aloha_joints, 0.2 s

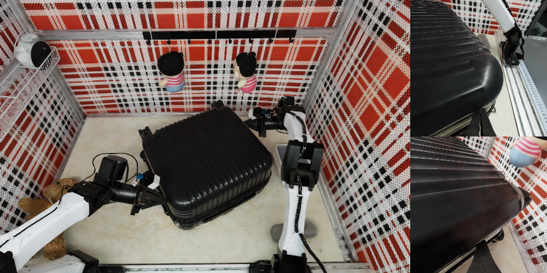R joints -9 141 127 -61 -72 -95, 533 -229 172, 24 92 -30, 93 -14 33, 0. L joints -23 67 39 -22 59 39, 187 66 192, -4 -92 -40, -99 -1 12, 0. Camera -122 -67 885, 64 0 -77, -1 -100 -1
[-0.403, 1.162, 0.675, -0.389, 1.031, 0.674, 0.00, -0.162, 2.468, 2.214, -1.058, -1.265, -1.659, 0.00]

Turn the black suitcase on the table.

[-0.452, 1.171, 0.656, -0.206, 0.974, 0.646, 0.00, -0.107, 2.505, 2.255, -1.142, -1.317, -1.700, 0.00]
